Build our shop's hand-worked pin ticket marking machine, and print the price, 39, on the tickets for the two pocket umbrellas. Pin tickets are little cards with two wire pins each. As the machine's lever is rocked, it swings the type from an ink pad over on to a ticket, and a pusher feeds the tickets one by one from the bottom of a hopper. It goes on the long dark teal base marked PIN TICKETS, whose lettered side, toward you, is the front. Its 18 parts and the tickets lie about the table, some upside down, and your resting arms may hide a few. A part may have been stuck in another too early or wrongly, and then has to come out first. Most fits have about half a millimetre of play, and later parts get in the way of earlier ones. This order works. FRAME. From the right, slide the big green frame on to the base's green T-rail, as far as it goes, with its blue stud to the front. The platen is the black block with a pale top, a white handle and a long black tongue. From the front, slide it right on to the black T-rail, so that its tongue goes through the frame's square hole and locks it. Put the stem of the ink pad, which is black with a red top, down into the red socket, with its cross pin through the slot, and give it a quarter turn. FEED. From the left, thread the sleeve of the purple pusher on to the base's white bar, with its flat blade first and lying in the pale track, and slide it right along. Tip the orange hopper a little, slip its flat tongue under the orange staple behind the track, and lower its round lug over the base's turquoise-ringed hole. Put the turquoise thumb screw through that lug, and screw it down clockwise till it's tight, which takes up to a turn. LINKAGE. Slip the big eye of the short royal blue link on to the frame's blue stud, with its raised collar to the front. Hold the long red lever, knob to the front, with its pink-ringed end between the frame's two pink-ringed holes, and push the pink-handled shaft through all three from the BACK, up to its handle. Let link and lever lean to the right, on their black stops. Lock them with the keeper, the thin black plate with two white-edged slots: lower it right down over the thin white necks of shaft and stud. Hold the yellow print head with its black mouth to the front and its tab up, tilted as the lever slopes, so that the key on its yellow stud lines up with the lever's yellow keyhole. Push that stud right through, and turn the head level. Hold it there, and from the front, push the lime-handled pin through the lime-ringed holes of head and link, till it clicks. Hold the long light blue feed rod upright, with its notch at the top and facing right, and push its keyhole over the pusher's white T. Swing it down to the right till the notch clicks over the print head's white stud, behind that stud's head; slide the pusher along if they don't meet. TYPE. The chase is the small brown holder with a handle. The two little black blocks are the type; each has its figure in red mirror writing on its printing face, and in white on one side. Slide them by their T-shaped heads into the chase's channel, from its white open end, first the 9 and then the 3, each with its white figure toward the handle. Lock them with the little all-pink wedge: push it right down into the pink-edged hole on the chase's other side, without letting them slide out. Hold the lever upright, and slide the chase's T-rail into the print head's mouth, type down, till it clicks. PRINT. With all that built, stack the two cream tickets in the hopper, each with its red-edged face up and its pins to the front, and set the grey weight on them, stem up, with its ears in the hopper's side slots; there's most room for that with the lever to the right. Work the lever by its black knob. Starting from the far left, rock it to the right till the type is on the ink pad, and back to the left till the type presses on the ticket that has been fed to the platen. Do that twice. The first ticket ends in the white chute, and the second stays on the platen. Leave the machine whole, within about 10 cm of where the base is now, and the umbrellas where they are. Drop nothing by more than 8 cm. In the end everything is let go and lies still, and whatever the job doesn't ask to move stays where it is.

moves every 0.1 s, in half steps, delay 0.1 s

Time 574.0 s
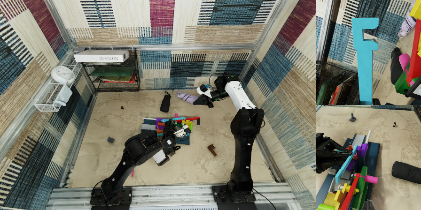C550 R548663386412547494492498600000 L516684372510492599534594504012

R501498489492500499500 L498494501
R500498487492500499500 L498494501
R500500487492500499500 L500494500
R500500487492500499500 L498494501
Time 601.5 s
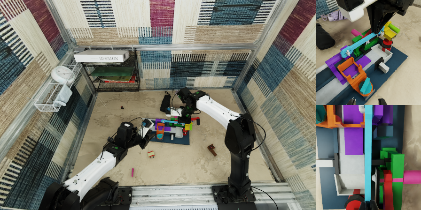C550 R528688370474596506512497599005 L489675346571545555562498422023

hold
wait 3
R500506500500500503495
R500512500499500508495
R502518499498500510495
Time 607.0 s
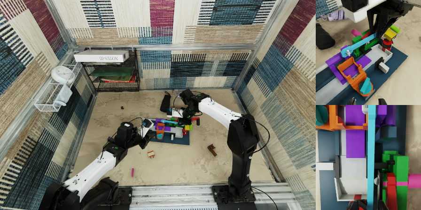C550 R528690369467594505511499599022 L488675346571545555562498422023

R527436495499500496500
R534432487501496492500
R536430477502490487500
R550428463506484479500
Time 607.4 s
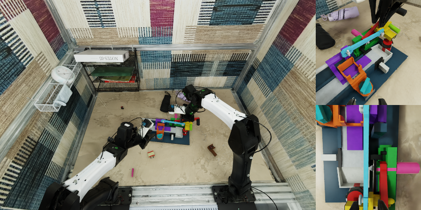C550 R531681370469595506510497599022 L488675346571545555562498422023

R562426456508478472500
R576438444510474465500
R582452439510470463500
R570472446507476468500
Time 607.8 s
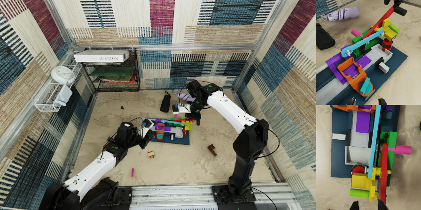C550 R540669365479597511499488599022 L488675346571545555562498422023

R574494442502476465506
R579508438499474462506
R568514448497476466500
R573510446502474465500
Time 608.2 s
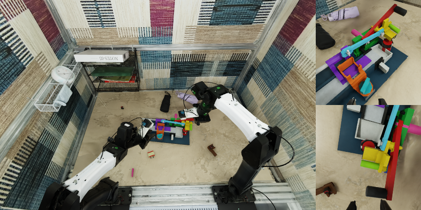C550 R550668357492599512485487598027 L488675346571545555562498422023

R575506447503470463500
R562508456503476469500
R561520461503476469507
R563540463504474468507
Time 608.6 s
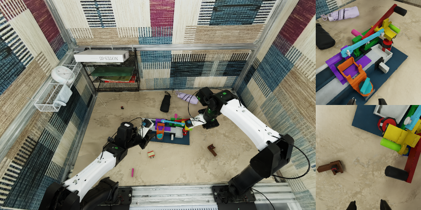C550 R559668351503599516472486595030 L488675346571545555562498422023

R549540469501478473500
R540548476502482477500
R531556487502484480500
R533574480499486480500
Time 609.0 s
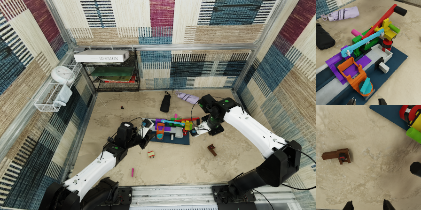C550 R565676345512598516462490592034 L488675346571545555562498422023

R532578479497486481500
R525570484500490487500
R520560486501492489500
R515544493501494492500
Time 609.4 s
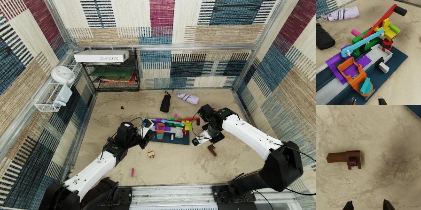C550 R570688341518597514457495590034 L488675346571545555562498422023

R514536491501494492500
R515530490501494492500
R516528484498496491500
R514524486498496491500
